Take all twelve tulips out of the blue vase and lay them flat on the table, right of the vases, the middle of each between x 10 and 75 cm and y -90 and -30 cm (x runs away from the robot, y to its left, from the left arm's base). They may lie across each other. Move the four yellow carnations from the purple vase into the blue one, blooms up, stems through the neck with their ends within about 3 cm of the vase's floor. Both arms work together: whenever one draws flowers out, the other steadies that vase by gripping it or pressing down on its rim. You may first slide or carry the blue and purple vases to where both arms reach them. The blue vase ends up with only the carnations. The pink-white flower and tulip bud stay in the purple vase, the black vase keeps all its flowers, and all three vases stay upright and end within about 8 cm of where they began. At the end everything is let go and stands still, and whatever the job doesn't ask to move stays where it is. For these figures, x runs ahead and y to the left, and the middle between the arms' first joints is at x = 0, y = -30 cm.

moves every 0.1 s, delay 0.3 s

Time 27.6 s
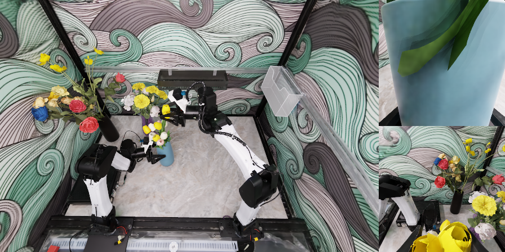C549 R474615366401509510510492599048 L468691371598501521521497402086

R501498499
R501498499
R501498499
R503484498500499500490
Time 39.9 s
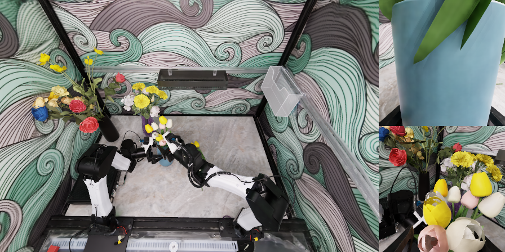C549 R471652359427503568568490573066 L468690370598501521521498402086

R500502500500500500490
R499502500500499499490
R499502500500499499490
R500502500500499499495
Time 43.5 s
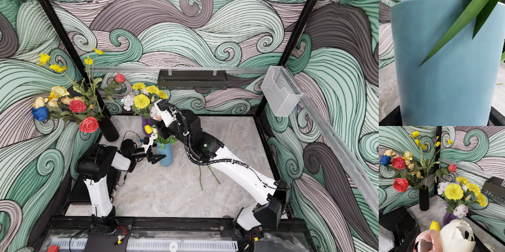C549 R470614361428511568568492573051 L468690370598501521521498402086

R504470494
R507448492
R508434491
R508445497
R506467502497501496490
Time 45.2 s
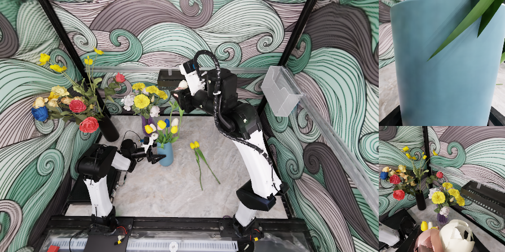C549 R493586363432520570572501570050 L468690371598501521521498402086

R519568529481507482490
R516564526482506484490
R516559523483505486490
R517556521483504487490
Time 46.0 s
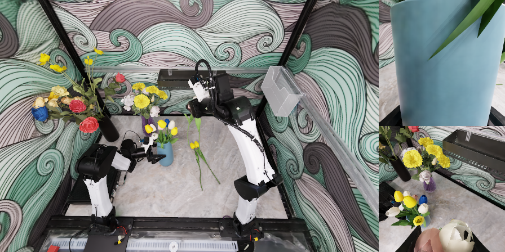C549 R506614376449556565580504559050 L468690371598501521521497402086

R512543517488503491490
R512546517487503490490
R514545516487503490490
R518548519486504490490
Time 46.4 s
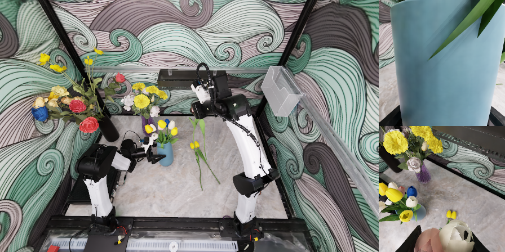C549 R510624380455565561583505556049 L468690370598501521521498402086

R515540516488503491490
R514539515489503491490
R515538514490503491490
R518542516489504491490
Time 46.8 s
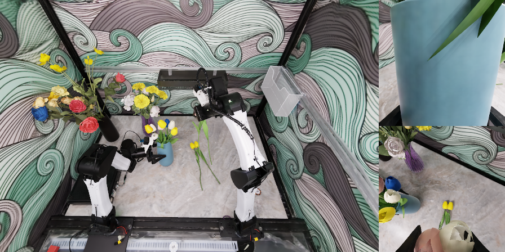C549 R514636384463576554585506552049 L468690370598501521521498402086

R516537514490503492490
R516543514489503491490
R516545514489503491490
R518548516488504491490
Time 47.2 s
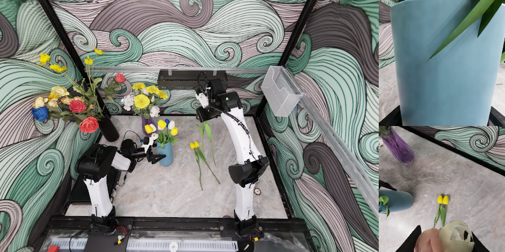C549 R518644388469582548588505548049 L468690370598501521521498402086

R515542513490503492490
R514546512489503492490
R514548509488503491490
R515552511488504491490
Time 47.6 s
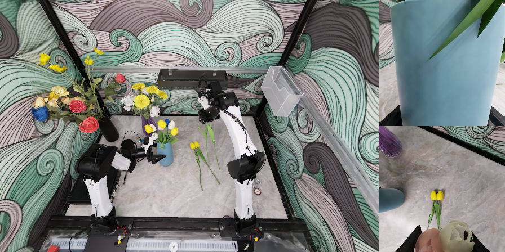C549 R522654392476587542590504544049 L468690370598501521521498402086

R513546510489503492490
R511549508488503492490
R508549506488503492490
R510560502484504490490
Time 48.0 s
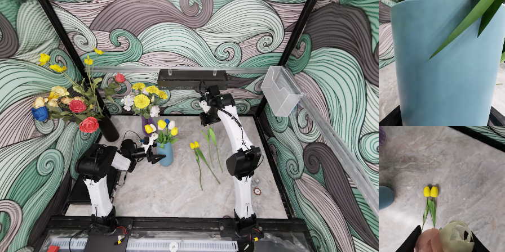C549 R526665395482592535591502541049 L468690370598501521521498402086

R511558498483503490490
R513566493481503488490
R515573486478502487490
R511562490482501490490
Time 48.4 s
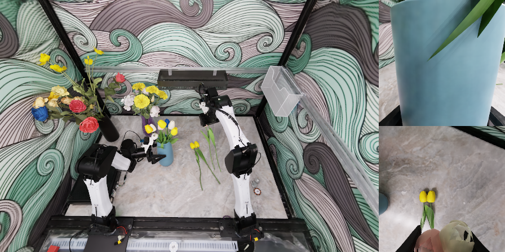C549 R525671400483592536593503538049 L468690370598501521521498402086

R506555496487500493490
R503553500491500495490
R502557502491500495490
R501561505492500495490
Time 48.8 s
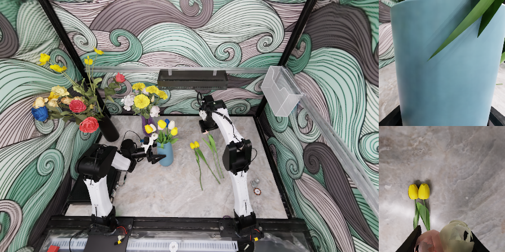C549 R527687399491597522593501536049 L468690370598501521521498402086

R500562507493500495490
R502564504492500495490
R502559503492499495490
R503553502493499496490
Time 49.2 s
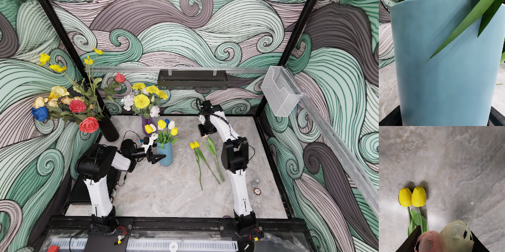C549 R527699400492598517594501535049 L468690370598501521521498402086

R503539500494499496490
R503527498495499496490
R503520497496498496524
R503518496496498496524
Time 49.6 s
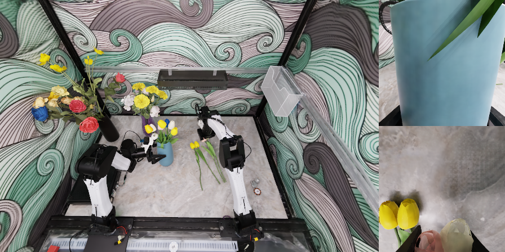C549 R527712402494599513594501534049 L468690370598501521521498402086

R504518496496498497516
R504518494495499497500
R503516494495499497500
R502511495496499498500
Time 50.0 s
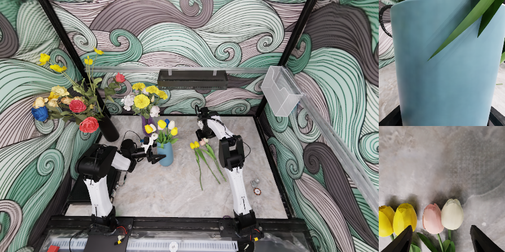C549 R527714403494599514594501534071 L468690370598501521521498402086

R502491496500498501500
R500471498505497504500
R499448497511495508500
R496425498517494513500
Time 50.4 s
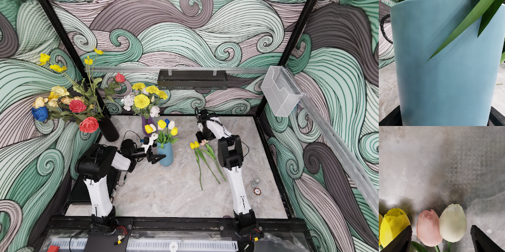C549 R527719402496599510594500535072 L468690370598501521521498402086

R495428504517495512500
R490430503521495515500
R485441495520493516500
R479451482520492518500
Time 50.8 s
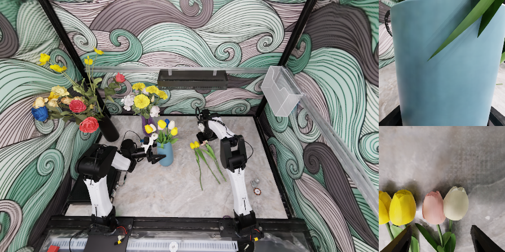C549 R528711398492599513592502540072 L468690370598501521521498402086

R473447483524491520500
R469444483528491521500
R466444485529490521500
R463445485530489522500
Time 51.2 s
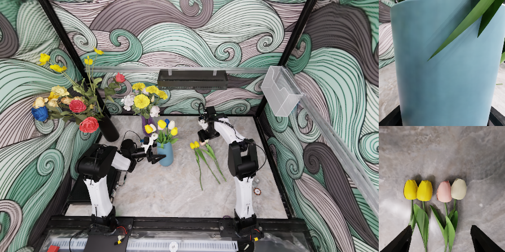C549 R526699393480595525589507545072 L468690370598501521521498402086

R463445484529490522500
R465445483529490522500
R465443482529490523500
R466442481529490523500
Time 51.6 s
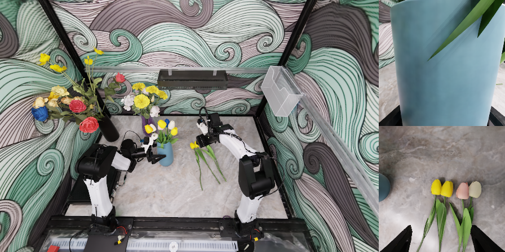C549 R520690383463584541584510554072 L468690370598501521521498402086

R466441479528491524500
R466440478528490524500
R467440476528490524500
R469439475528490524500
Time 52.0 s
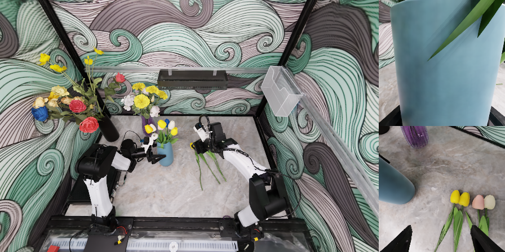C549 R512683374447567553577511563072 L468690370598501521521498402086

R470439473528491524500
R471437472528491524500
R473437471528491524500
R478440475525492522500
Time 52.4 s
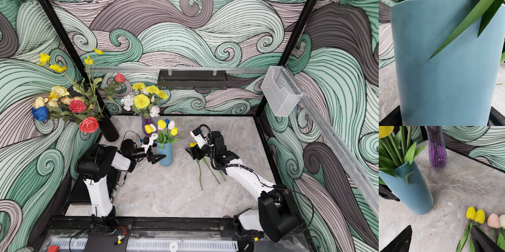C549 R503675366433545558569509572072 L468690370598501521521498402086

R483444479523494520500
R489450484519496517500
R493456487516497515500
R498463491512499512500
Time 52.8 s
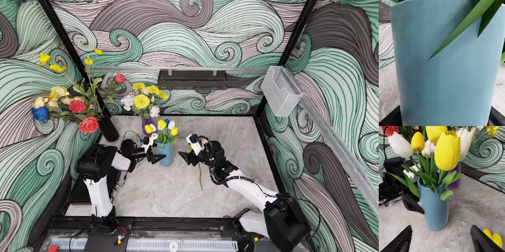C549 R495666357422523558560505580072 L468690370598501521521498402086

R500468493509499510500
R501472494507500509500
R502475494507500508500
R502476494506500507500
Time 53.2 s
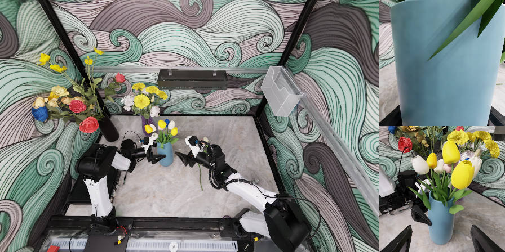C549 R492661355418512557557501582072 L468690370598501521521498402086

R502477495506499507500
R501479496505499506500
R501487497503499504500
R500495498
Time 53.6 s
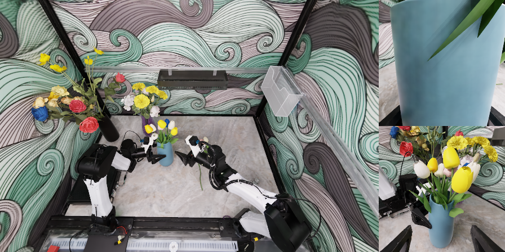C549 R492659354418508557557501582072 L468690370598501521521498402086

hold
R500502500
R500503500
R500503500
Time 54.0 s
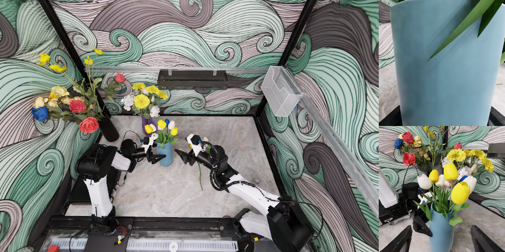C549 R492654354418501557557500582072 L468690370598501521521498402086

R500503500
R500502500
R500502500
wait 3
R499501505499497499500
R498501509499493499500
R496499518498486500506
R493494525498481501506
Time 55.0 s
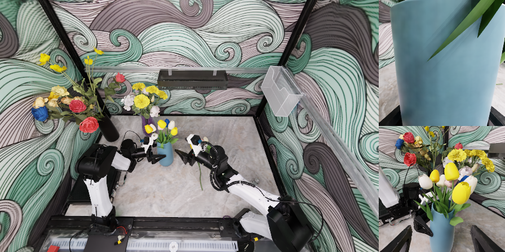C549 R492654353417501556556500583072 L468690370598501521521498402086

R490487526499475502506
R488483522500471504500
R488483519500469504500
R489485518500469503500
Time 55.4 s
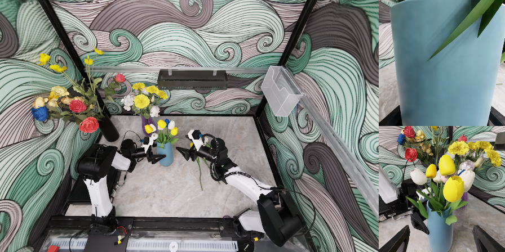C549 R492657361412506548548504588078 L468690370598501521521498402086

R490487517499469503505
R491490518498469502505
R482494511497475501500
R473498505497481500500
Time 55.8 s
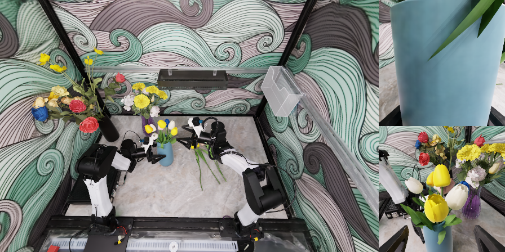C549 R489653371403503523523507597081 L468690370598501521521498402086

R468501498497488500500
R464502496497493500500
R476503499497497499500
R488502504
